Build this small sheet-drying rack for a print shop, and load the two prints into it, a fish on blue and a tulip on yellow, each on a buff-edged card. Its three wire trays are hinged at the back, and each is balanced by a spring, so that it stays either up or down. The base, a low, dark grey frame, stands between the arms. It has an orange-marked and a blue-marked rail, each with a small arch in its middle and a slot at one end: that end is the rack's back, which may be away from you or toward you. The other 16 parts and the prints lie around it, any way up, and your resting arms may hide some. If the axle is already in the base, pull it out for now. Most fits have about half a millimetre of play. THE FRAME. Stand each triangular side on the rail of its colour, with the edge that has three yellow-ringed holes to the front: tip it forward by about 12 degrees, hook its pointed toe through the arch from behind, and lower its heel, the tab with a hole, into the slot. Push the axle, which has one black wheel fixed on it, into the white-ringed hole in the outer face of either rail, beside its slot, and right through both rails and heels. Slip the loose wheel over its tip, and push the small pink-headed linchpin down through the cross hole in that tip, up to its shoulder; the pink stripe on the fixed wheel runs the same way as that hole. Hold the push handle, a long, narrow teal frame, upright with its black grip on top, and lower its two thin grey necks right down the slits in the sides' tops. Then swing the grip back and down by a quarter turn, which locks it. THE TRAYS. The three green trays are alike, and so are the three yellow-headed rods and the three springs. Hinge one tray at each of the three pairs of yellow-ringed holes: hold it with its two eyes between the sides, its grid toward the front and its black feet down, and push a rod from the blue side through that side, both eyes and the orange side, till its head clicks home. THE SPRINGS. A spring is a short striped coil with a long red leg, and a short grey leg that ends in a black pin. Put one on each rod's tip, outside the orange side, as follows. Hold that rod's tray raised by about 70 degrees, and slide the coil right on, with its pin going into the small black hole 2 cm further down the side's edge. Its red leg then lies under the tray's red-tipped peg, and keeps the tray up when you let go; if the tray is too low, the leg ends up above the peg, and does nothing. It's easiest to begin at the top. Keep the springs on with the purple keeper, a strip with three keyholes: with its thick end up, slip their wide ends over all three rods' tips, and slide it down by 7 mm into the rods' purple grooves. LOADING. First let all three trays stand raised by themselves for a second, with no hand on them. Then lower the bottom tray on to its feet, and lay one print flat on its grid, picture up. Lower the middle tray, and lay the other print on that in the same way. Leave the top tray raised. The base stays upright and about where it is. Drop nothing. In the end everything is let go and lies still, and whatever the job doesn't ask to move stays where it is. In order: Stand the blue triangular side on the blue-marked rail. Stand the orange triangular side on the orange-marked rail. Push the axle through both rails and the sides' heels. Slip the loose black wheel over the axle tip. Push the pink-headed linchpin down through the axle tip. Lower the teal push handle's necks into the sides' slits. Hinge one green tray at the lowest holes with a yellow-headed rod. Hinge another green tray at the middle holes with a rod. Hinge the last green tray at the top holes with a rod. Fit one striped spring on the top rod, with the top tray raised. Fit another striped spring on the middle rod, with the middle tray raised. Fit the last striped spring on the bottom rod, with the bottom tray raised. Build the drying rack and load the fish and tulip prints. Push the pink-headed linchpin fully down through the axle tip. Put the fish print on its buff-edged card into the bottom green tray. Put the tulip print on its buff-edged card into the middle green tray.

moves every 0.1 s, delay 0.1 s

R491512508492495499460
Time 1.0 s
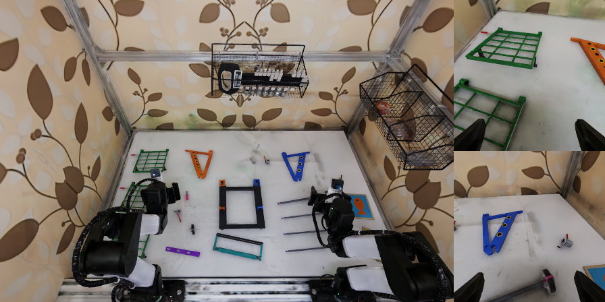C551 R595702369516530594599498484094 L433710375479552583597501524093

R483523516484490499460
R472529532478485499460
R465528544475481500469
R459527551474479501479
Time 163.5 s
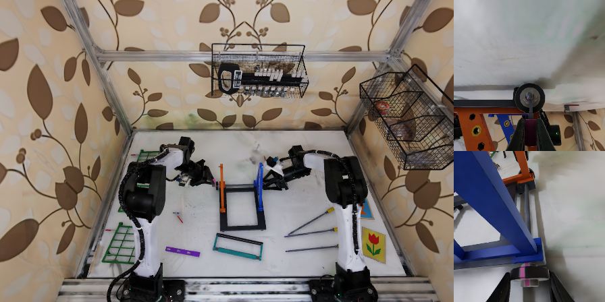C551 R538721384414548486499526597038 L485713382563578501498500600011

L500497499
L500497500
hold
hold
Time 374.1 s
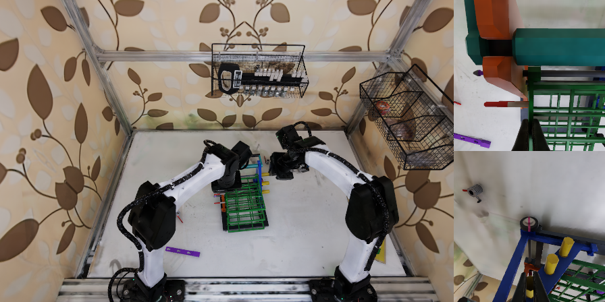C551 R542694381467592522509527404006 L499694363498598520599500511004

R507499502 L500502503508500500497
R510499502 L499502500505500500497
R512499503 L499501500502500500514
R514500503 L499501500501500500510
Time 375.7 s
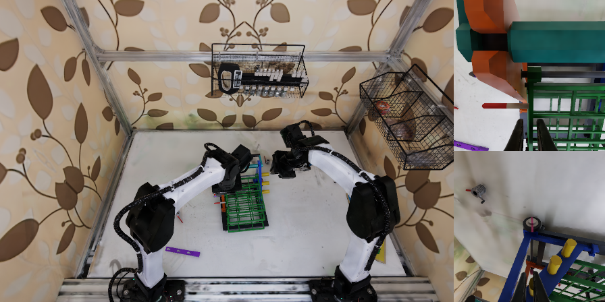C551 R544694383464591522509527404006 L499695363497597524599500511013

R503500497 L499498501
R502498498
R501498500
R500497500
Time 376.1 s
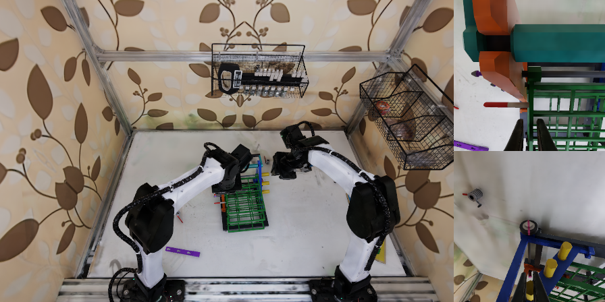C551 R545695382466592521509526404006 L499695363497597525599500511013

R500497500
R500497500
R499498501
hold
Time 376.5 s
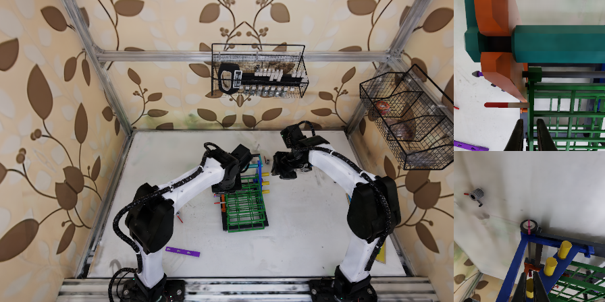C551 R545694382466591522509526404006 L498694363497597525599500511013

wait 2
R493501502503496508500
R486501503505492516500
R487508498506490523500
R487510496506488527500
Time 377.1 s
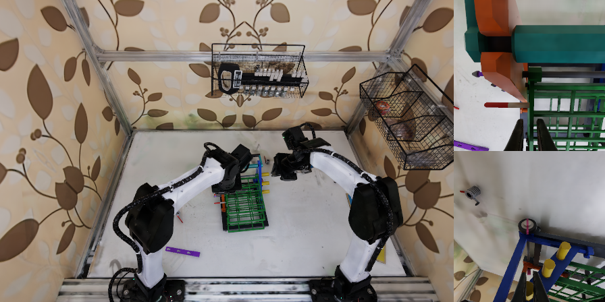C551 R545697381458588520510527404006 L498694363497597525599500511013

R490513492506488527500
R491513492506488527500
R494515491505490525500
R497517490503492523500
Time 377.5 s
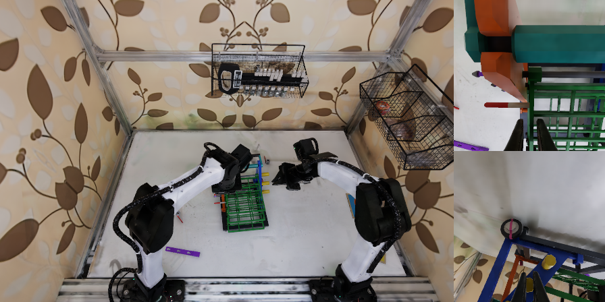C551 R546706375438577515509527404006 L498694363497597525599500511013

R494514491501495515500
R491512492499496509500
R489507496500497505500
R491505498500497504500
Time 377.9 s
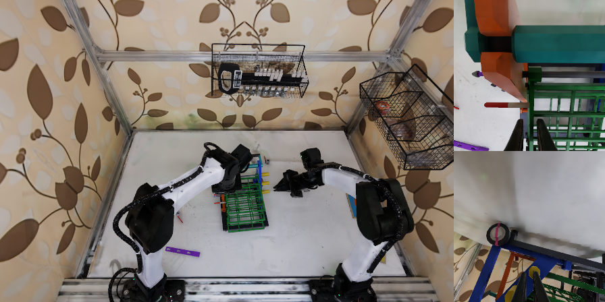C551 R548709373432572515508527404006 L498694363497597525599500511013

R491505497499497504500
R492505497499497504500
R492505497499497504500
R492505497499497504500
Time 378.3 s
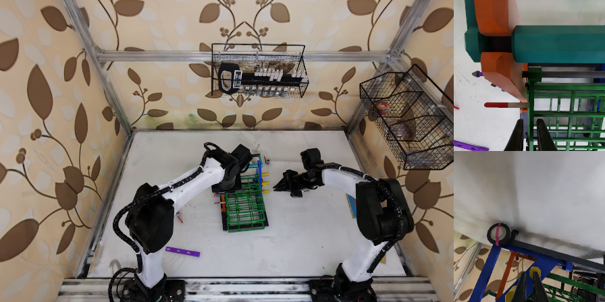C551 R547709373431570515508528404006 L498694363497597525599500511013

R493505497498498503500
R494505497
R496502498
hold
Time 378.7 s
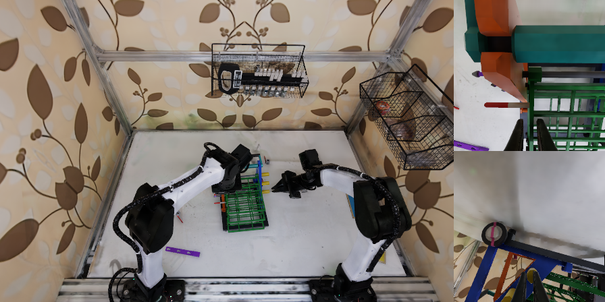C551 R545710372429569512509527404006 L498694363497597525599500511013

hold
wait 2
R499501499
R497501497499500499500
R496501497
